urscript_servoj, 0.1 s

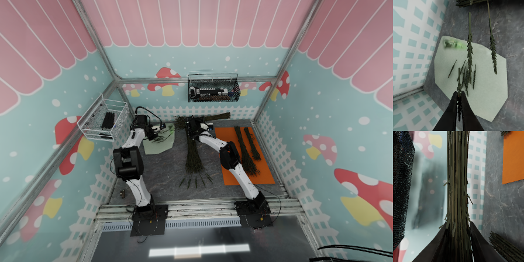R joints 39 148 131 -10 67 103, 579 -41 185, 84 -52 -18, -25 -8 -96, 37. L joints 6 110 90 -36 15 72, 494 320 136, 55 -19 -81, -80 -40 -45, 6. Camera -126 55 884, 65 -4 -76, -5 -100 2
servoj([0.6821, 2.5770, 2.2930, -0.1784, 1.1777, 1.8005]) # right
rq_move(154) # right
servoj([0.1117, 1.9249, 1.5638, -0.6316, 0.2616, 1.2632]) # left
rq_move(238) # left

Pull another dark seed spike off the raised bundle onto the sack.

servoj([0.6821, 2.5770, 2.2931, -0.1816, 1.1777, 1.8005]) # right
rq_move(255) # right
rq_move(255) # left
